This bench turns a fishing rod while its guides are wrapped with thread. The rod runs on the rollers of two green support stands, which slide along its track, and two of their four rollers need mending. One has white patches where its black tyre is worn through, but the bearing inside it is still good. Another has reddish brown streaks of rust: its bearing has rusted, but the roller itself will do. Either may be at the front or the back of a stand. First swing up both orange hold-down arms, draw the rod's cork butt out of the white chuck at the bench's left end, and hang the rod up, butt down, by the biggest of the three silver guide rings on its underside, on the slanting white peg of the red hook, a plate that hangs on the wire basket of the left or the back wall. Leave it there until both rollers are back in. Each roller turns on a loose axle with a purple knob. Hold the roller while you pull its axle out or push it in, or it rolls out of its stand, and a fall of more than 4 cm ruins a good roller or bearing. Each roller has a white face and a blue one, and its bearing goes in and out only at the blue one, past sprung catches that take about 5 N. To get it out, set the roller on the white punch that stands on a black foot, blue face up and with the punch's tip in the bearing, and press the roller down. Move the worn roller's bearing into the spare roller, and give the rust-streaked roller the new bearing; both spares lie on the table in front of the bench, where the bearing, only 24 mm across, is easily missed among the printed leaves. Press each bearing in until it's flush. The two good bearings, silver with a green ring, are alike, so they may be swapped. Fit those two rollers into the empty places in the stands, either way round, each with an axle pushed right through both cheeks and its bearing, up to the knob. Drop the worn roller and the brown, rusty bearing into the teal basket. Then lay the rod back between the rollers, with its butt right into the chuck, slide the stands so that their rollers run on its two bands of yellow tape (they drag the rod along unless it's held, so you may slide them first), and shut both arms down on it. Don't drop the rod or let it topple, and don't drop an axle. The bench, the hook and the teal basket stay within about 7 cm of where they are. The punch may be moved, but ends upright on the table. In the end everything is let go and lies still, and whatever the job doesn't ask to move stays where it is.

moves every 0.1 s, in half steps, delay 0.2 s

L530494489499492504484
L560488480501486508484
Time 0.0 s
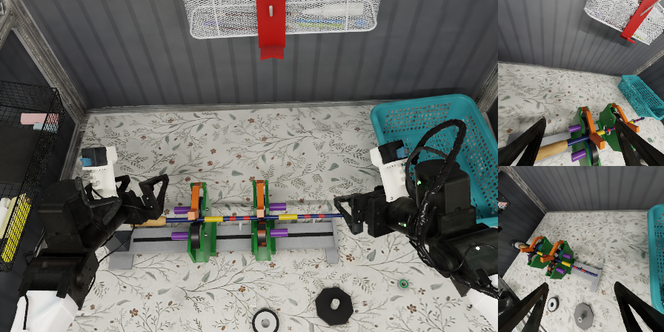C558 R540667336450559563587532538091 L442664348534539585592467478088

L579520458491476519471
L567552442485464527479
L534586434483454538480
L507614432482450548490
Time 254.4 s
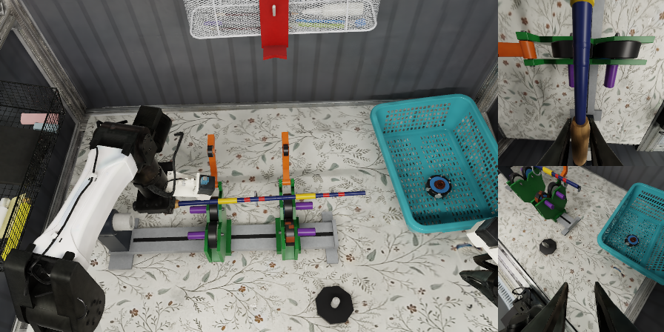C558 R585676305456575550574500567036 L447691344507600501500501400022

L500510482489498501490
L501502490
L501498496
hold
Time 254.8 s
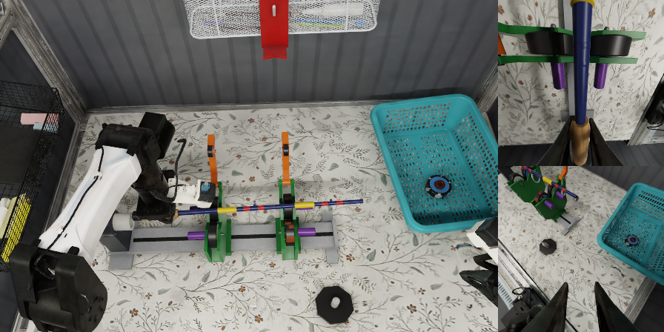C558 R585676305456575550574500567036 L446694340505600494502494400022

hold
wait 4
L503516500499502502490
L504534498498502506490
L502540501499500507490
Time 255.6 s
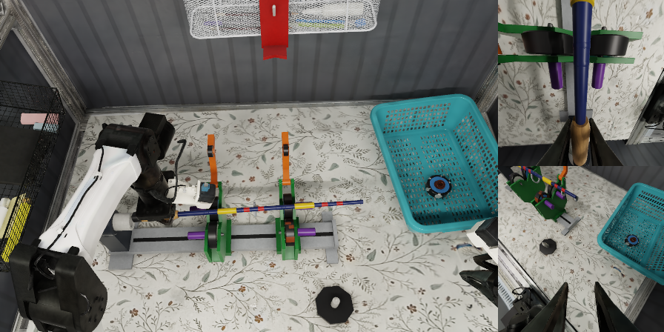C558 R585676305456575550574500567036 L446695339505600492502492400022

L498538509502500507490
L489526519508498507490
L480516525510498506490
L480508523510498506490
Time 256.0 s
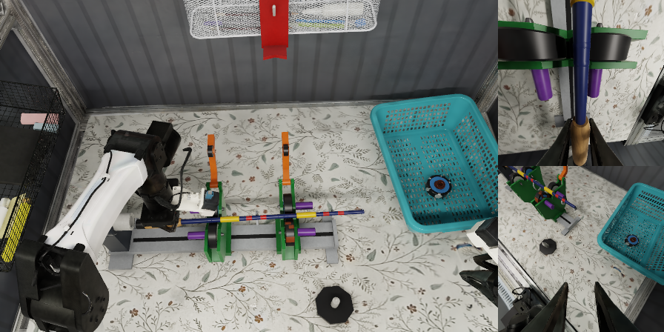C558 R585676305456575550574500567036 L447699338504599489501489401022

L484504518508498507490
L484502515508498507490
L485502514506500505490
L485502514506500505490
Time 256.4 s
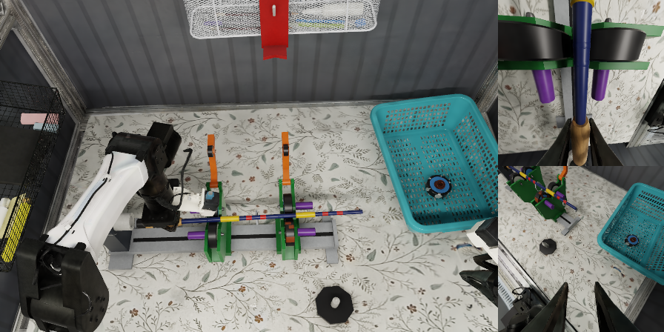C558 R585676305456575550574500567036 L447700339503600491501491400022

L485502514506500505490
L488502511505498504490
L493500508
L497500503
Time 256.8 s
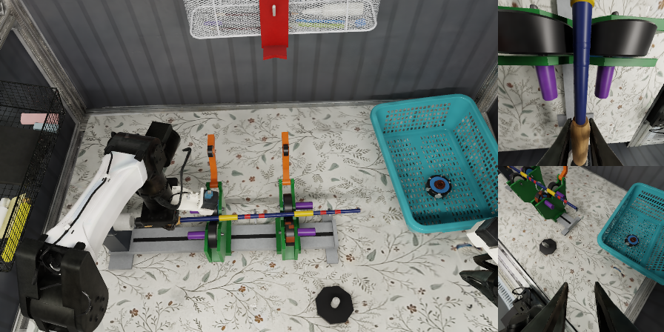C558 R585676305456575550574500567036 L445700340502600493502493400022

hold
hold
hold
hold
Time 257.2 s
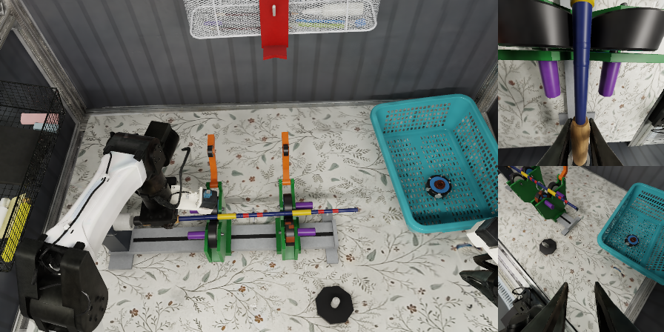C558 R585676305456575550574500567036 L445700340501600493502493400022

L494502498499500502490
L490504496
L487502497
L486500501500500503490
L489496504
L492496503
L495496503
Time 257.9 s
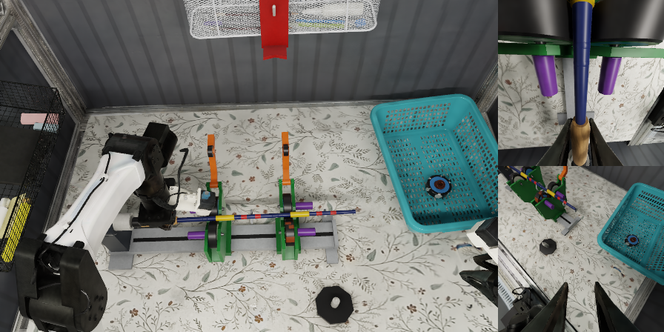C558 R585676305456575550574500567036 L444701340501600493502492400022

L495496503
L495496503
L495496503
L497496503
L497496503
L499496502
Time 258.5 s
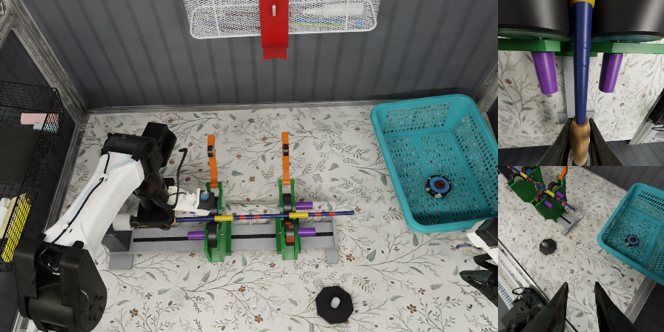C558 R585676305456575550574500567036 L443701340500600493502493400022

L499496502
L500496503
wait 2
L494500498
L488502495
L484502494
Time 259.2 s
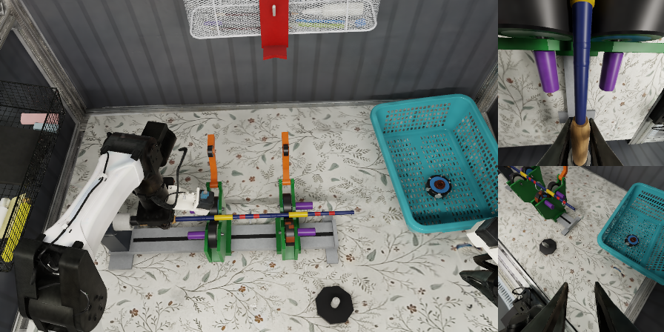C558 R585676305456575550574500567036 L443701340500600493502493400022

L481502494
L476502495
L473500495
L471500496
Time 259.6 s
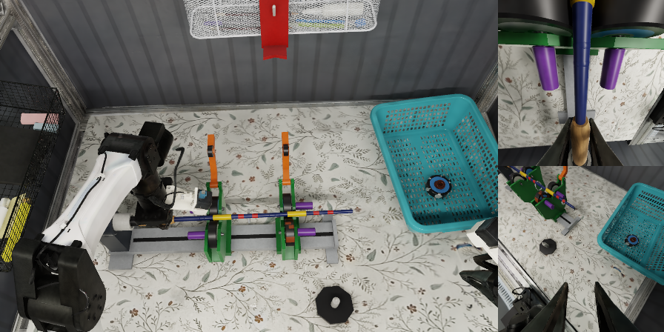C558 R585676305456575550574500567036 L442701340502600493502493400022

L477500499502500504490
L479500497502498507490
L474500496502498510490
L476500497502498510490
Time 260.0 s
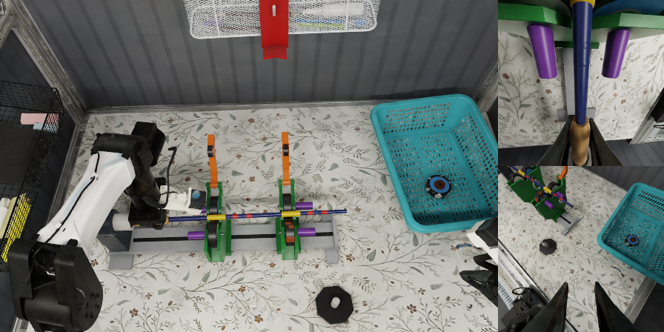C558 R585676305456575550574500567036 L439701340501600492502492400022

L479500497502498510490
L481500497502498510490
L481500497502498510490
L481500497502498510490
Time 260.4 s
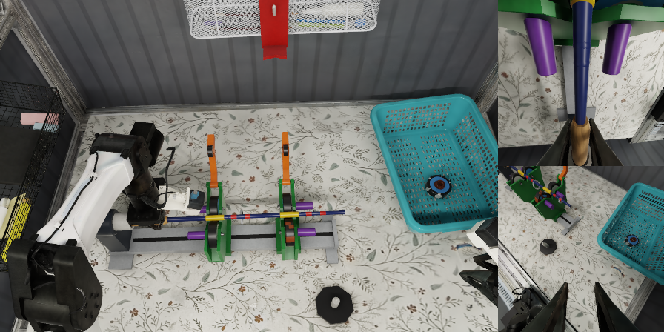C558 R585676305456575550574500567036 L438701340501600492502492400022

L481500497502498510490
L484498497503496508490
L486498498502496507490
L487498499502496507490
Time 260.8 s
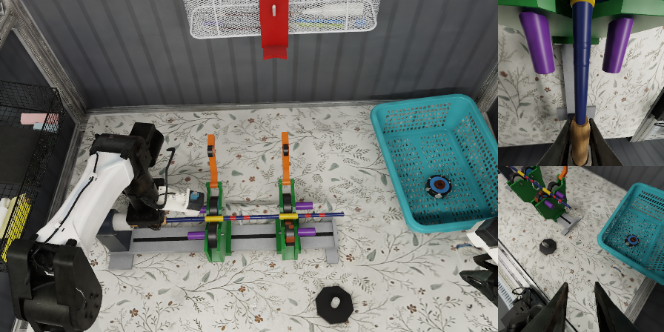C558 R585676305456575550574500567036 L438701340500600493501493400022

L489498498500496506490
L489498498500496506490
L489498498500496506490
L489498498500498506490
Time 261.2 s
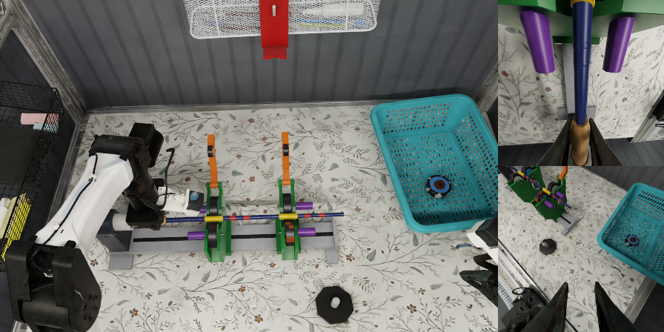C558 R585676305456575550574500567036 L438701340499600493501493400022

L491498498
L491498498
L491498498
L491498498
L491498498
L493498499
L493498499
L493498499
L493498499
L493498499
L496500499
L499504502500500500490
L499504502500500500521
L499502502500500500521
L500504500500502500518
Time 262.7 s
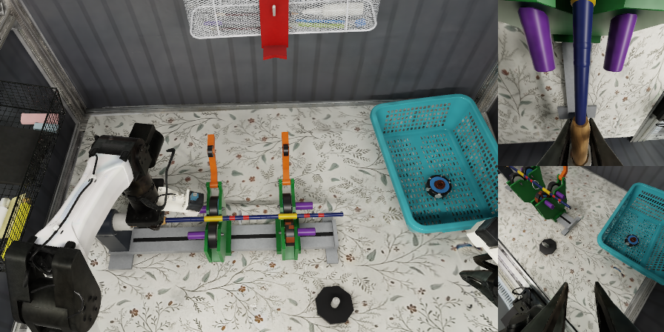C558 R585676305456575550574500567036 L437701340498600494502494400023

L541508499497512479500
L568512498496520468500
L578516496493522462500
L582480500502522462500
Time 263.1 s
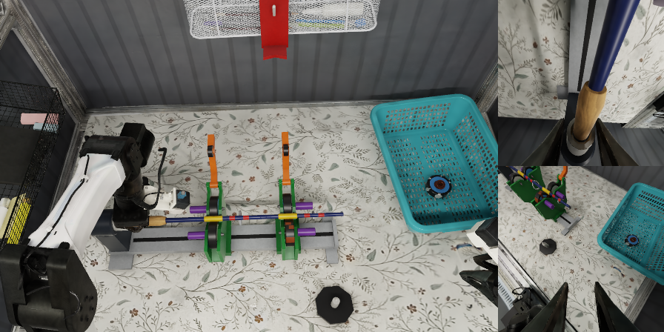C558 R585676305456575550574500567036 L426700341482598496512498401041

L580444506512520462500
L578420517527500466500
L577406525539480468500
L583424530546450466500
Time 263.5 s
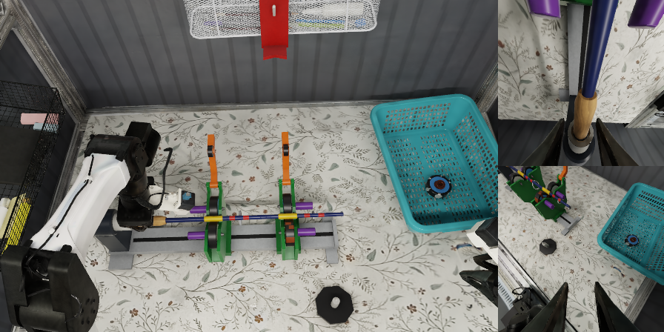C558 R585676305456575550574500567036 L430695342483599502507503400041

L588446539551428462500
L596452560561412452500
L601450573568404443500
L608442583573402428500
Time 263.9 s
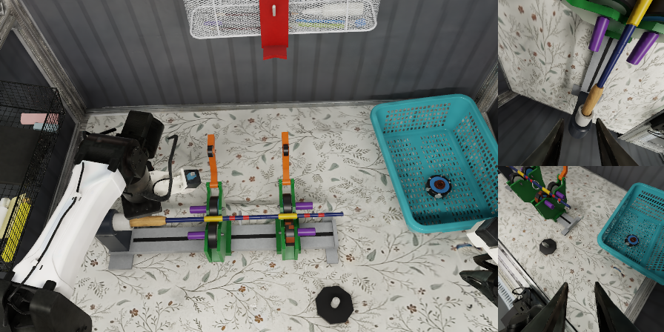C558 R585676305456575550574500567036 L439682346483595527541531415041

L612434590577402418500
L618436595572410409500
L621440598569416403500
L624446608564428402500
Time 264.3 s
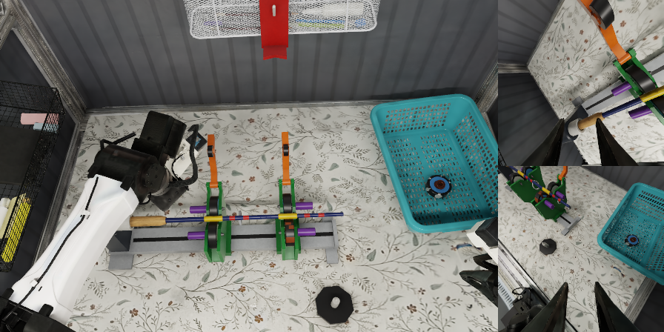C558 R585676305456575550574500567036 L448675355485585551579542454041

L623452615559438402500
L604482606543460423500
L586504596529480443500
L566504568517496459500
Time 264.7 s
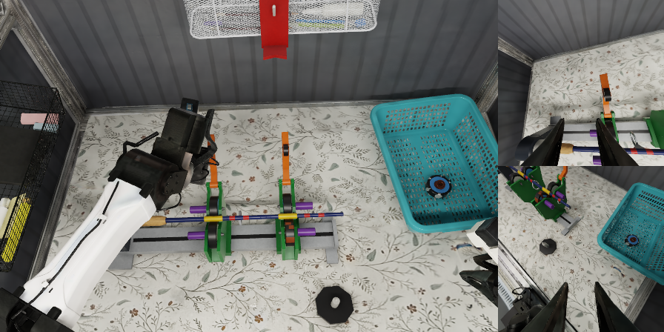C558 R585676305456575550574500567036 L460670368488570570599516501041

L557494547514508469500
L553486533511514475500
L550486528508516478500
L550490525506518481500
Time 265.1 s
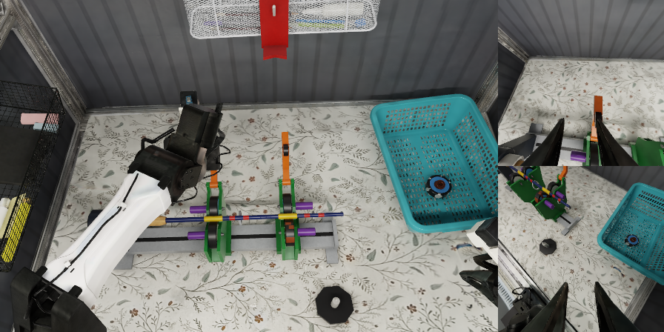C558 R585676305456575550574500567036 L462671372487568573599509509041

L548492524504518483500
L548494521503518484500
L541504514499518486500
L533508505496516489500
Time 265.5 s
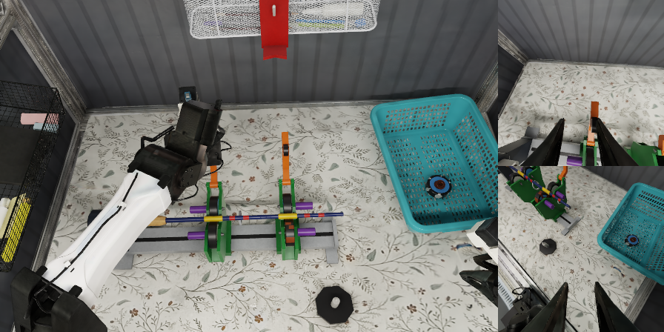C558 R585676305456575550574500567036 L464669375490565575599505509041

L526508501497514492500
L518504497497510495500
L510504498497506497500
L504504498
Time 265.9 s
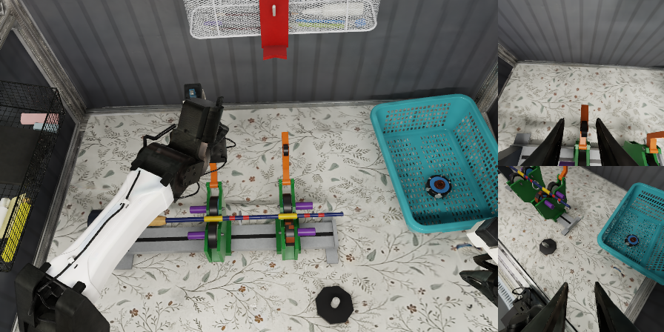C558 R585676305456575550574500567036 L468669376498566575600500502041

hold
hold
L497500497
L497500497
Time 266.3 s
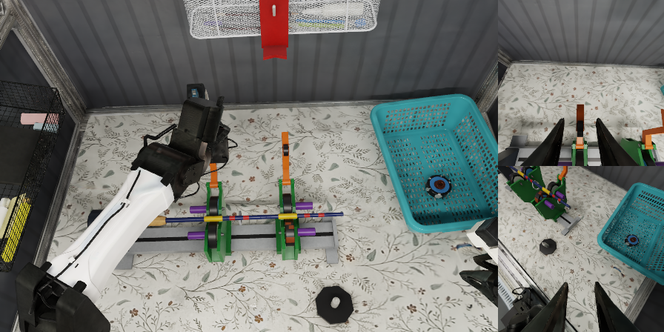C558 R585676305456575550574500567036 L468670376499566575600500501041

L497500497
L494502498
L494502498
L497502497
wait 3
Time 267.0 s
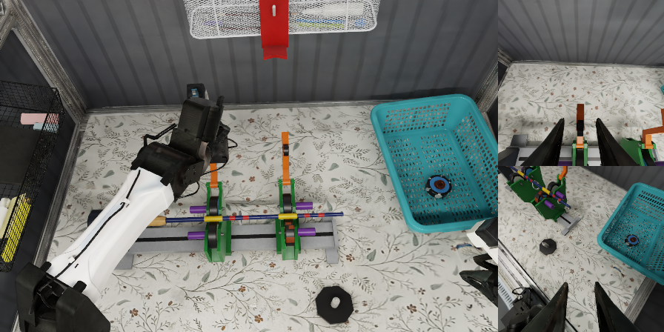C558 R585676305456575550574500567036 L468670375499566575600500501041

hold
L494524510
L490548518499498502500
L493564526
L495572530
L501558533
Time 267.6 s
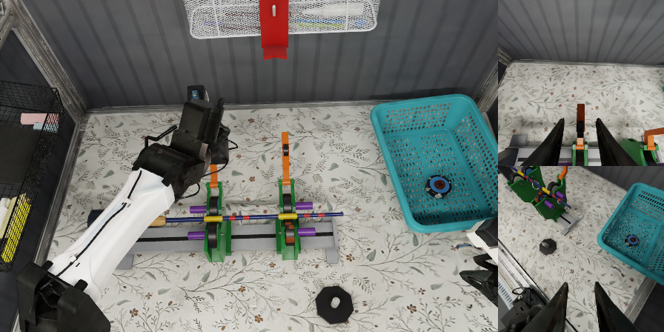C558 R585676305456575550574500567036 L468674376498567574600501502041

L506540532
L507518525507502495495
L504508517507502495495
L502504510505502497495
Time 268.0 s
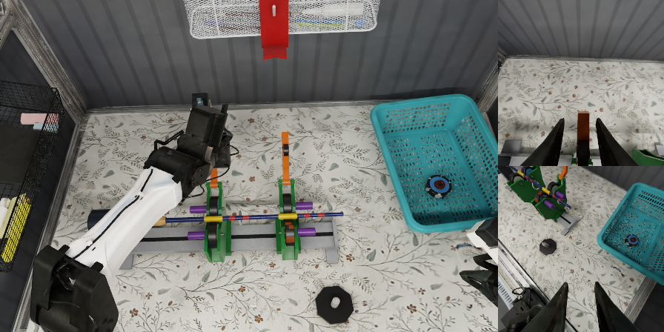C558 R585676305456575550574500567036 L468682380497568573600502503038

L502504507503502497495
L502506504501502498495
L500508503501502498495
L502508501501502498495
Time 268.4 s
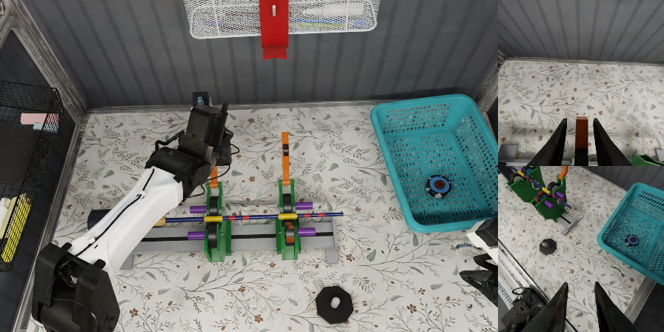C558 R585676305456575550574500567036 L468681381497566575600501503031

L502506501
hold
L503496503
hold
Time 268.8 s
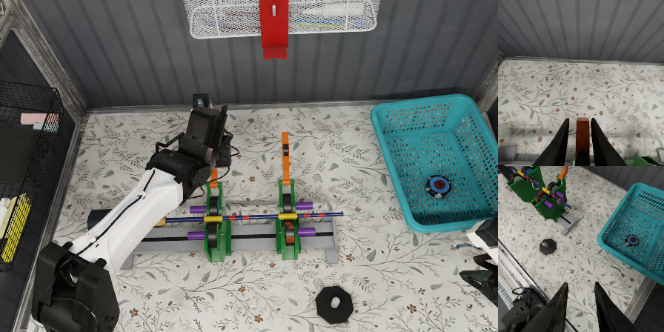C558 R585676305456575550574500567036 L468683381498566575600501502027

hold
L500498500500500500495
L498500499500500500495
L498498499500500500495
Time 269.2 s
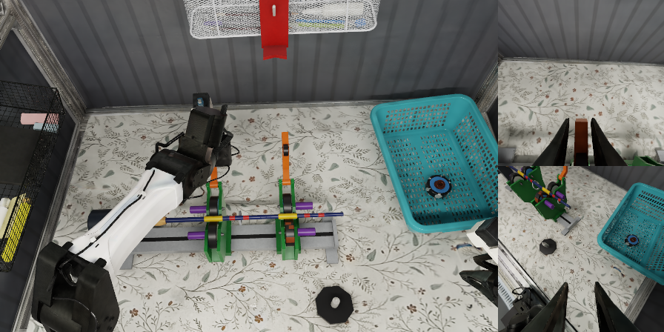C558 R585676305456575550574500567036 L468683382499566575600500502024

L498500499500500500495
L498500499500500500495
L501500498500500500495
L501500498500500500495
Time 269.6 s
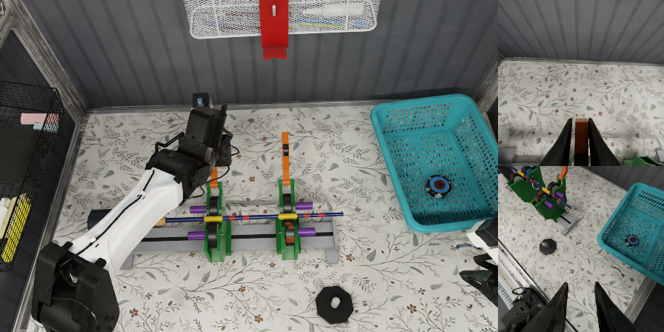C558 R585676305456575550574500567036 L468683382499566575600500502018

L498500499499500502495
L498500499499498502495
L497500497499498502495
L497500497499498502495
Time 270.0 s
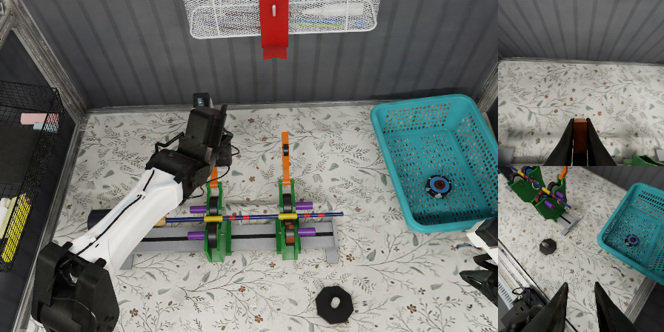C558 R585676305456575550574500567036 L468683382499566575600500501014

L501482474502500501508
L504466450504500501500
L500454421506500502500
L500446397507500501500
